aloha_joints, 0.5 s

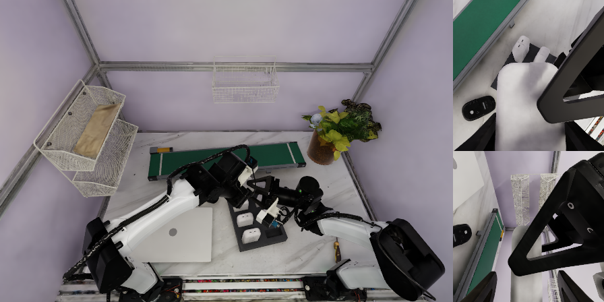R joints 27 79 28 51 -47 -90, 261 -24 226, 26 96 -1, 2 1 100, 64. L joints -49 86 81 -50 0 0, 256 10 227, 38 -43 -82, -75 -66 0, 60. Camera -119 70 887, 64 -2 -77, -2 -100 1
[-0.862, 1.494, 1.410, -0.880, -0.003, -0.006, 0.64, 0.475, 1.375, 0.487, 0.885, -0.824, -1.564, 0.68]

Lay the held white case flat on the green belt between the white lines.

[-0.708, 1.477, 1.352, -0.823, -0.009, -0.018, 0.48, 0.220, 1.328, 0.465, 0.855, -1.006, -1.564, 0.70]
